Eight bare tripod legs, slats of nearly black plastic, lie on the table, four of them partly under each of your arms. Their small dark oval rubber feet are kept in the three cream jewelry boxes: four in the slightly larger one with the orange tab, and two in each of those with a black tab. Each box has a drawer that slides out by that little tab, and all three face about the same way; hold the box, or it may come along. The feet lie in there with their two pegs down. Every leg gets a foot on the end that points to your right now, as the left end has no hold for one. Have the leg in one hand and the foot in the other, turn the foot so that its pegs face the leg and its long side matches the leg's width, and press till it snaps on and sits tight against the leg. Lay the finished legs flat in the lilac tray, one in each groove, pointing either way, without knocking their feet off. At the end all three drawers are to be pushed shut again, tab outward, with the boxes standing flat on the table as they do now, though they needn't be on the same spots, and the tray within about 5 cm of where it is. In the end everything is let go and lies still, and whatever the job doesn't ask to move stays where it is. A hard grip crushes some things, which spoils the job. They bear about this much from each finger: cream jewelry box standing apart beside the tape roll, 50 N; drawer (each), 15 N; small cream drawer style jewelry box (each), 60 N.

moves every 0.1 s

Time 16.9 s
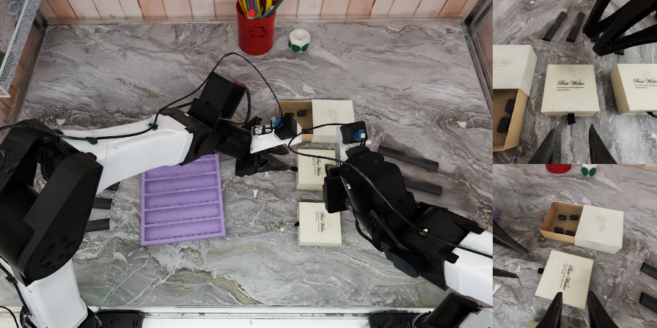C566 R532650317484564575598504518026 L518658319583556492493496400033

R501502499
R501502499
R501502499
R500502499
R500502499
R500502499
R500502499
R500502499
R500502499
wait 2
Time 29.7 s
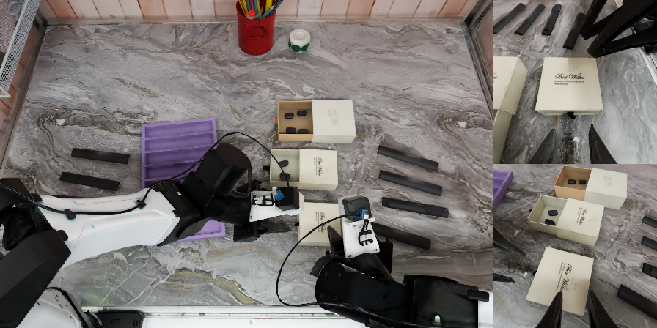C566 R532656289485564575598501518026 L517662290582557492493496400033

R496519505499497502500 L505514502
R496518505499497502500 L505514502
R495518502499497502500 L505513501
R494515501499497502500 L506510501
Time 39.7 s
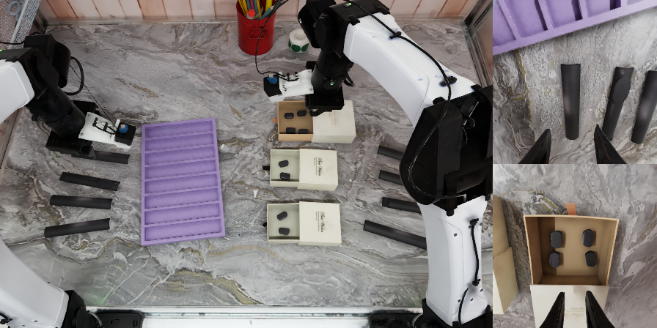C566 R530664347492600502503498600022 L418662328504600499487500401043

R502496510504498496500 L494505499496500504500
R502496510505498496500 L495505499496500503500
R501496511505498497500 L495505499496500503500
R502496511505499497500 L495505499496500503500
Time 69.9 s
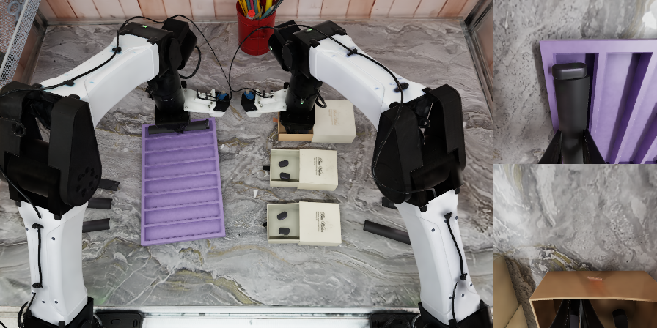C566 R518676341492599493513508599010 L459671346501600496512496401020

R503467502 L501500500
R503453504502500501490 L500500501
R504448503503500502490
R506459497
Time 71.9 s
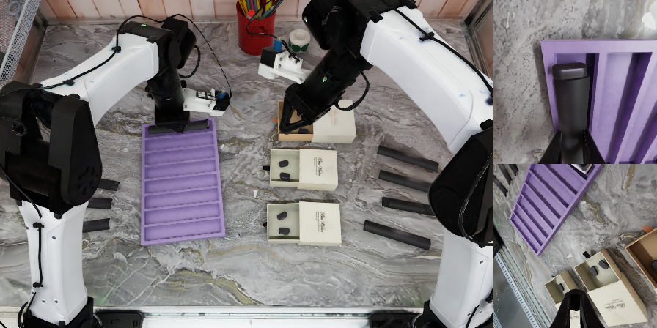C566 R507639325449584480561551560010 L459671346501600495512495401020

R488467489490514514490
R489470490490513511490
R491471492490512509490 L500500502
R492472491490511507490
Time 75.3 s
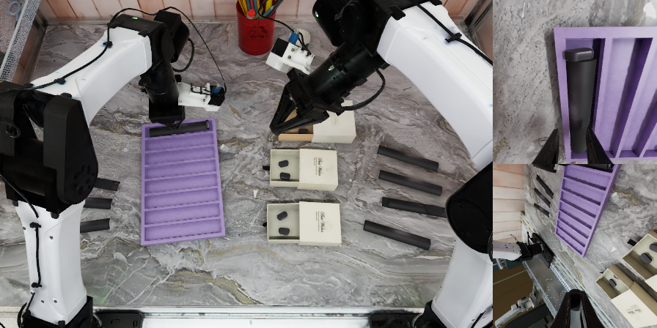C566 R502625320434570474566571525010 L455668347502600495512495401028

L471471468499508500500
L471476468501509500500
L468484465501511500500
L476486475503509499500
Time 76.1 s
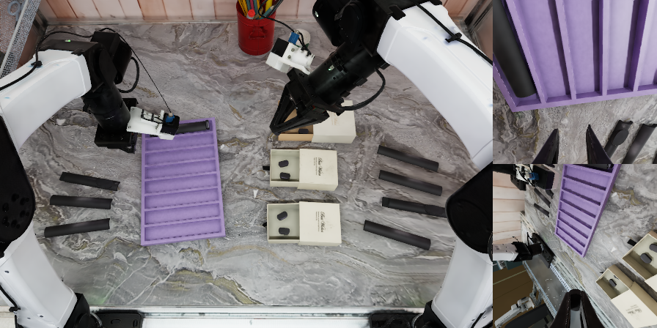C566 R502625320434570474566571525010 L436665331501600493501493400028

L477488478504511499500
L476490476504512499500
L472491471502512500500
L478490476502510500500
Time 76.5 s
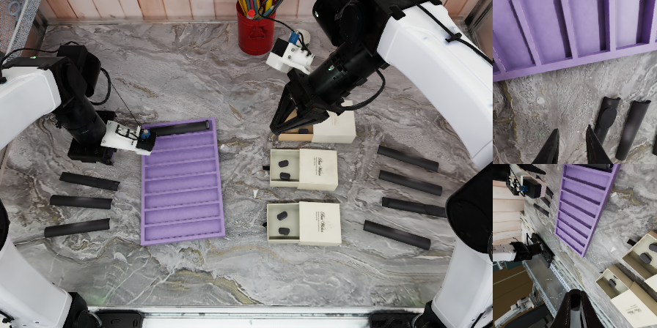C566 R502625320434570474566571525010 L425665324501600494494494400028

L483490481503510500500
L486492481502510500500
L486492480502509500500
L488491482502507500500
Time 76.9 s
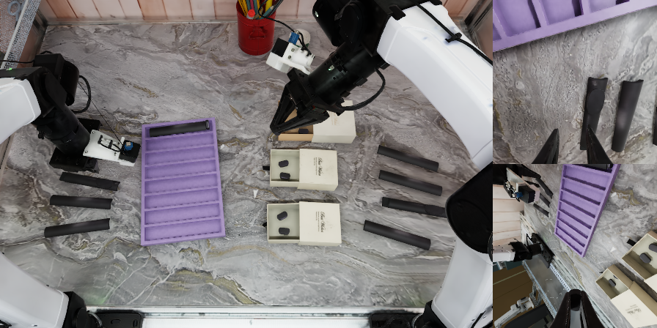C566 R502625320434570474566571525010 L418666320501600494488495401028

L491491484502507500500
L494491487501506500500
L495492487501505500500
L496492487501505500500
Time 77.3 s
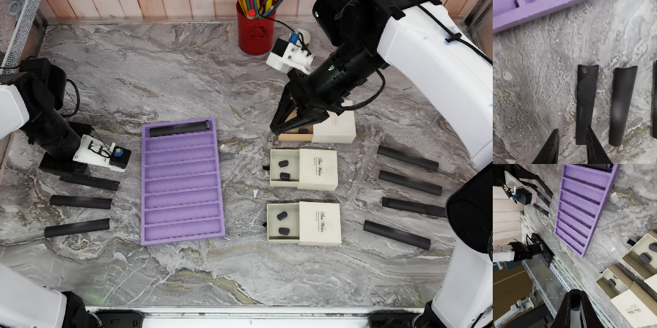C566 R502625320434570474566571525010 L415666318501600495484495401028

L496492486501504500500
L497491486501504500500
L499491488501504500500
L501492490501503500500
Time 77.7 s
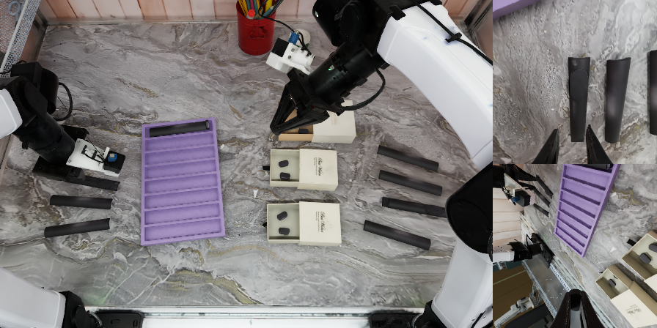C566 R502625320434570474566571525010 L413666316501600495483496402028

L503492491
L503492491
L503492491
L503491491
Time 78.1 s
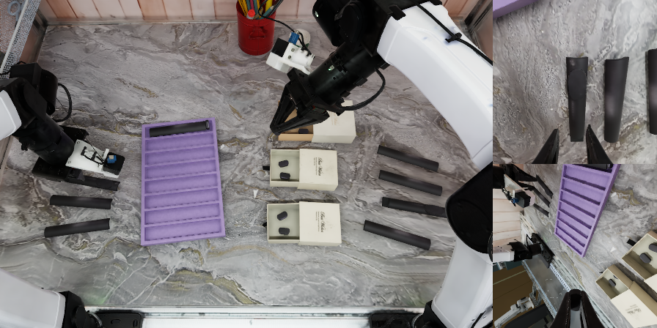C566 R502625320434570474566571525010 L413665316501600496482497402028

L503492493
L503496494
L503500494
L502502495
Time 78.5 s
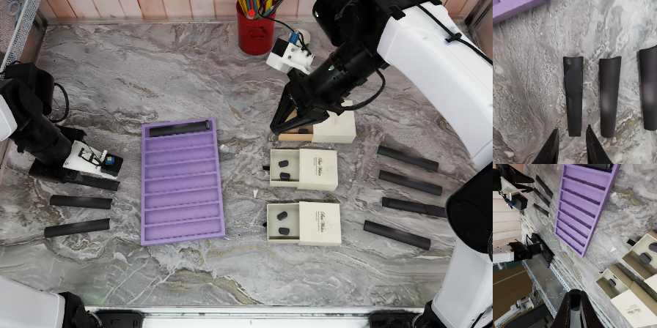C566 R502625320434570474566571525010 L413663314501600497481497402028

L502501498
hold
hold
hold
hold
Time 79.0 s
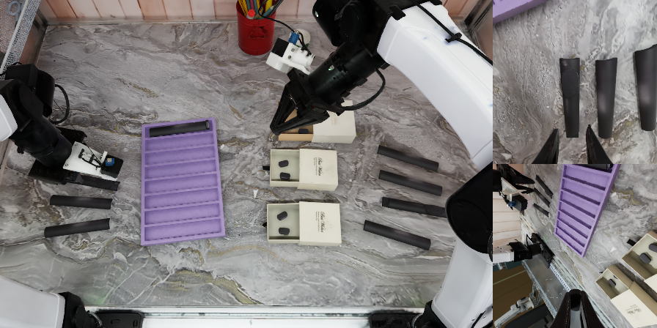C566 R502625320434570474566571525010 L413663314501600496481496402028

L501509501500500500516
L501517501499500500516
L502523501499500500509
L502525503
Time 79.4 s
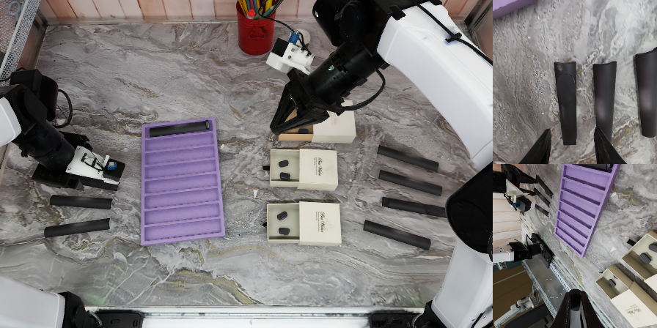C566 R502625320434570474566571525010 L413667313501600494481495402043

L502522504
L501518506
L500516506
L500515506
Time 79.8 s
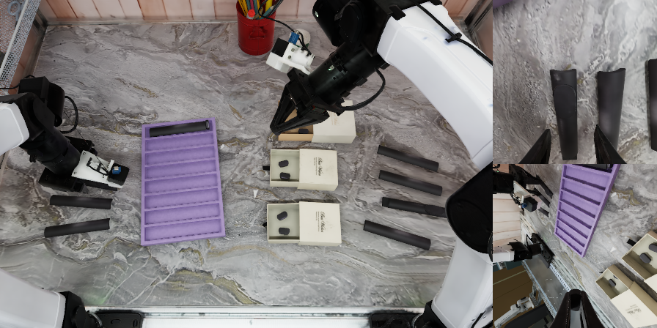C566 R502625320434570474566571525010 L414671313501600495481495402043

L501513504
L501510504
L501509503
L501509503
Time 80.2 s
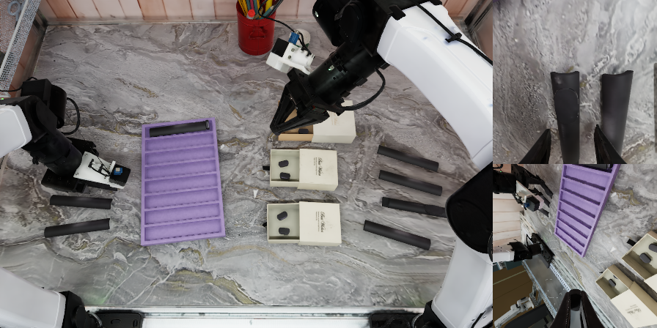C566 R502625320434570474566571525010 L414673313501600495480496402043

L501509502
L501509502
L501509502
L501510501
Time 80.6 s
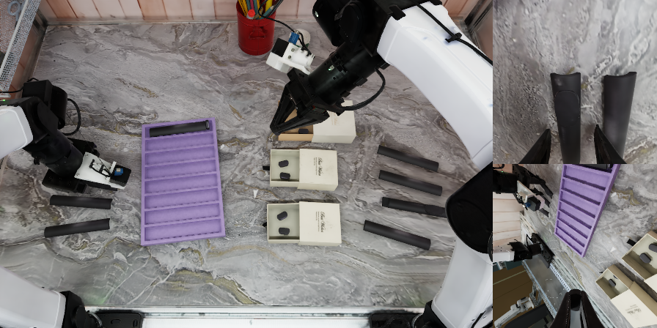C566 R502625320434570474566571525010 L414673313501600496480496402043

L501511501
L501510501
L501509502
L501507502
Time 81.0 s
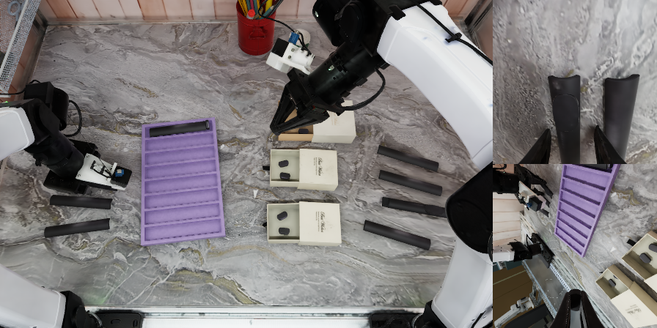C566 R502625320434570474566571525010 L414675313501600496480496402043

L501507502
L501507501
L501506501
L501505501
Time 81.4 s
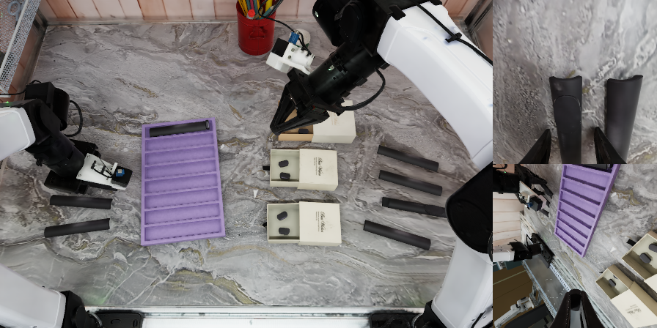C566 R502625320434570474566571525010 L414675313501600496480496402043

L500505501
R499501498 L500505501500500500460
R499501496 L500505501500500500460
R498502494 L501505498499500500479
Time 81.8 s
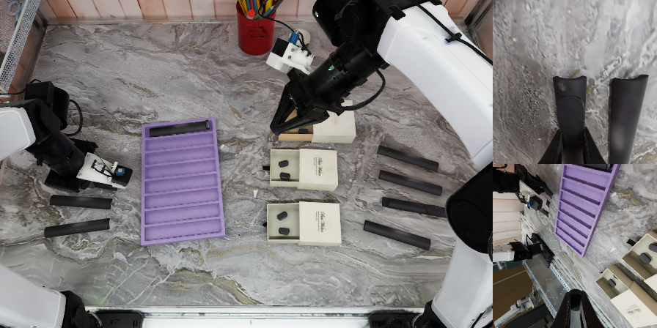C566 R502625320434570474566571525010 L414675314501600497481497402020

R498502492 L501505498498500500481
R498501491 L501505498498500500481
R498498490 L501505498498500500481
R498496489 L501494498
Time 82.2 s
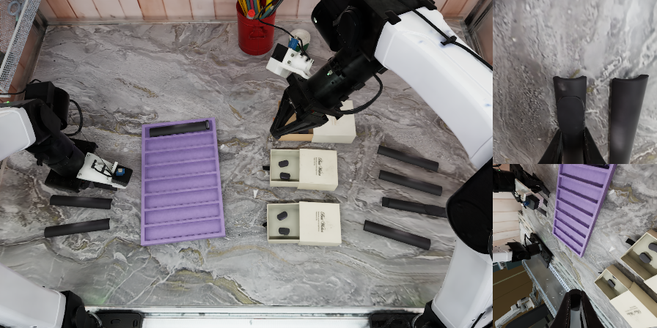C566 R502628319434571473566571524010 L414675314501600497480497402020

R497495488 L501483498
R497494488 L509470497498498497490
R497495489 L515459498499496495490
R497496490 L520455498501495494490
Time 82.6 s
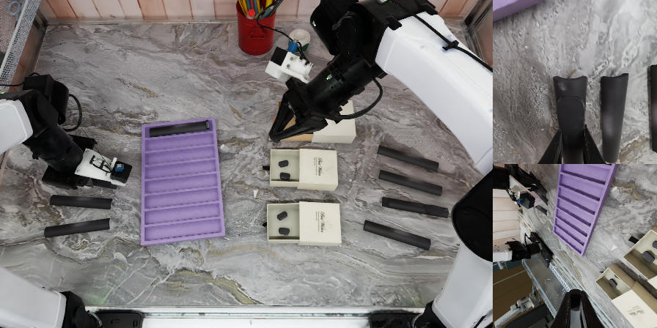C566 R502628318434570474566571524010 L415671313502600494481494402020

R497496490 L529457495500493491490
R497496490 L536462492499491489490
R498495490 L542465491498489487490
R498495491 L532472493499491489490
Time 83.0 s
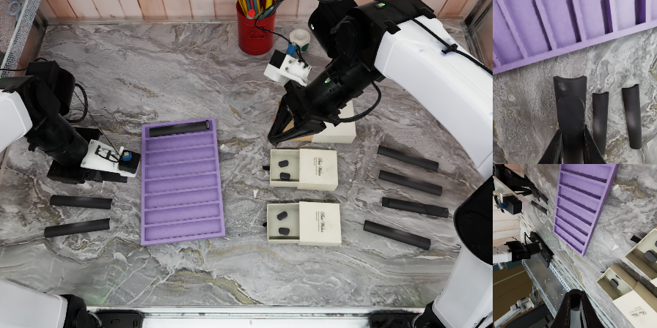C566 R501628316434570474566571524010 L426660312510599493486495401020

R498495490 L534476494500489487490
R498495490 L539479494500487485490
R498496489 L543480494501487484490
R498495489 L548483493501487483490
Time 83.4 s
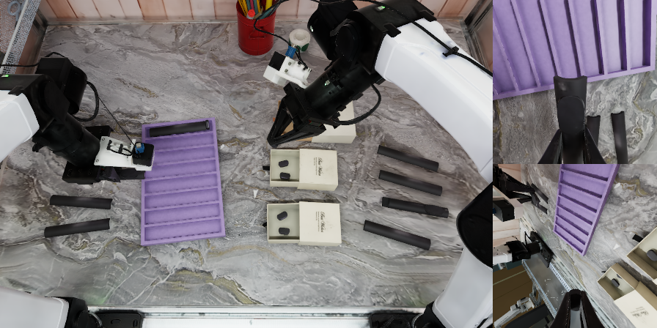C566 R501628316434570474566571524010 L435656311520598494494495400020

R498496489 L548487491501486482490
R497496490 L548490493501486482490
R497496490 L550490497503485482490
R497496490 L551489500505484481490
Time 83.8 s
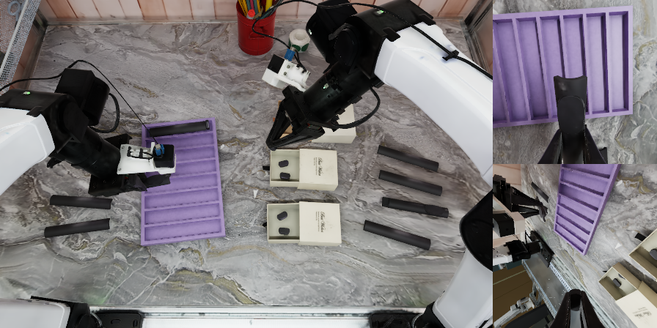C566 R500628314434570473566571524010 L450655305535593495505493400020

R498496489 L550488502505485481490
R498496489 L550487504506484481490
R498496489 L551486506507484480490
R498496490 L550486505507485481490
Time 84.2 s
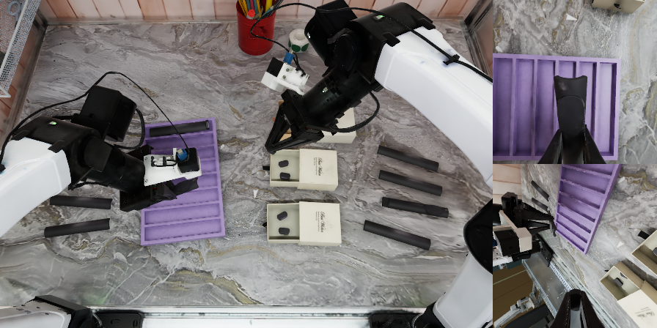C566 R500629313434570473566571524010 L465655301547588501516493402020

R498496490 L551483507508485480490
R498497490 L552480509509484480490
R498497490 L550479510509485480490
R498497490 L547476511509485481490
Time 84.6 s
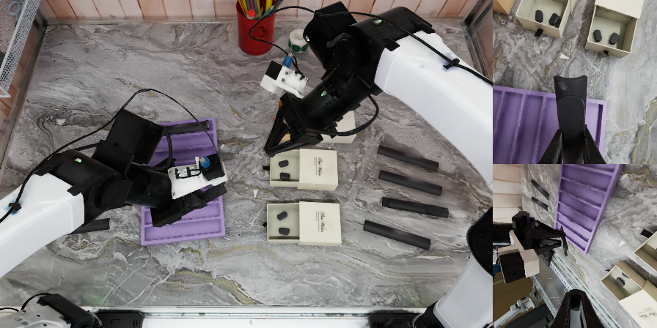C566 R499629311434570473566571524010 L479654298558581509526493404020

R498496491 L542475514509485482490
R499496491 L536475515510486484490
R499496492 L525478516509489488490
R499496492 L521478517509490489490
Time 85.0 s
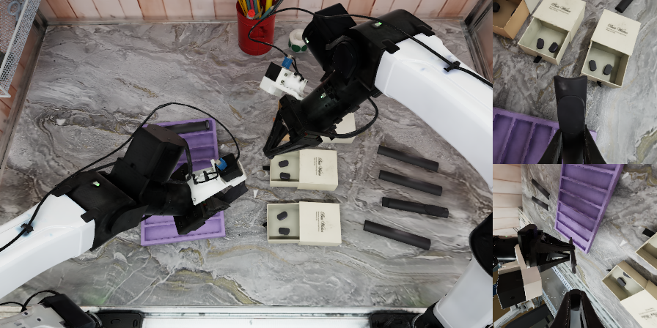C566 R499629311434570474566571524010 L488652297565574517534492406020

R499497493 L519478516509491490490
R499497492 L517480513509493491490
R498499493 L512481512508494493490
R497503495 L508482513508495494490
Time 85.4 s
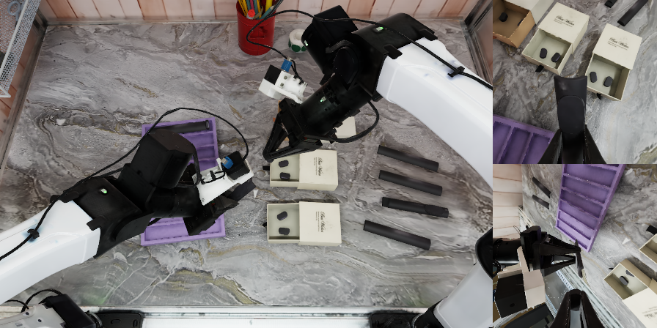C566 R499628309434570474566571525010 L492651298566572521538492408020

R496507497 L506482513507496494490
R496508498 L505483512507498495490
R495507498 L505484510507498495490
R495506498 L504484510507498495490
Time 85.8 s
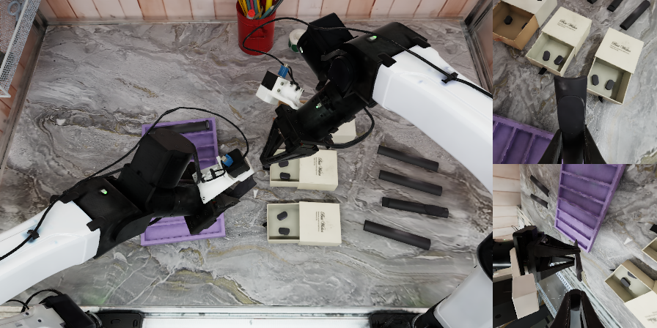C566 R498631308434571473566571524010 L492650299567570523539493408020

R496504499 L504486509506499496490
R498502500 L503490506504499497490
L501496504
L500498502
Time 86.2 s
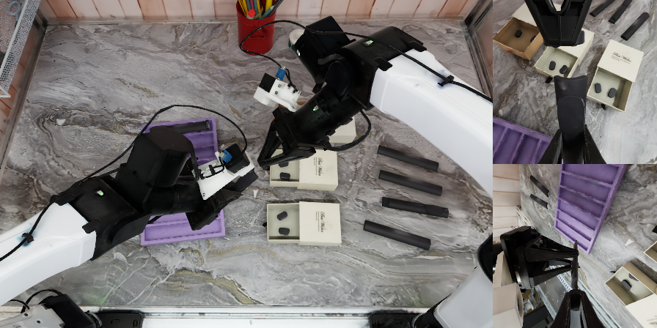C566 R497631307434571474566571525010 L493647301569567527540496408020

hold
hold
hold
R499502498
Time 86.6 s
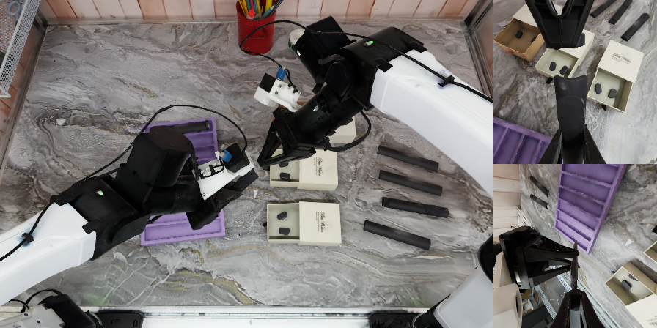C566 R497631307434571474566571525010 L493647301569567527540496408020

R498503496
R498504496
R498502498
R498501500
